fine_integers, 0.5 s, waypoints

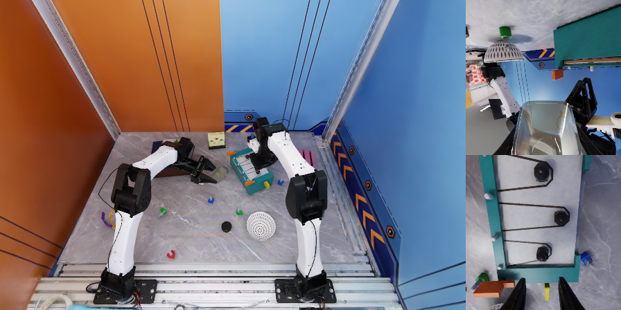R 436 -177 137, 16 6 -99, 44 -90 2, 33. L 390 11 134, -28 -92 -26, 95 -31 9, 45. Camera -134 -58 879, 65 0 -76, 0 -100 0
43613,-17747,13746,-30271,-7065,-2670,3278,39041,1086,13449,16755,11330,-11998,4485

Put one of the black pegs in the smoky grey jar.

44188,-17613,12710,-30099,-7004,-2573,3183,39043,1086,13441,16757,11333,-11997,3480
